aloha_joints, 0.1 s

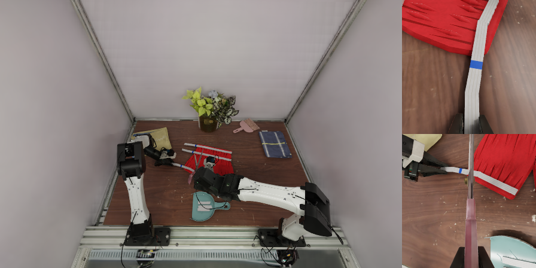R joints 67 95 72 -30 18 69, 215 74 161, 51 41 -76, 0 -88 -47, 9. L joints 8 134 93 -68 44 116, 381 244 14, -13 -72 -68, -99 16 1, 12. Camera -98 64 895, 63 0 -78, 0 -100 0
[0.139, 2.346, 1.622, -1.184, 0.768, 2.017, 0.13, 1.165, 1.655, 1.251, -0.517, 0.319, 1.204, 0.09]

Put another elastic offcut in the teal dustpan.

[0.136, 2.297, 1.591, -1.154, 0.718, 1.994, 0.09, 1.165, 1.655, 1.251, -0.517, 0.319, 1.204, 0.00]
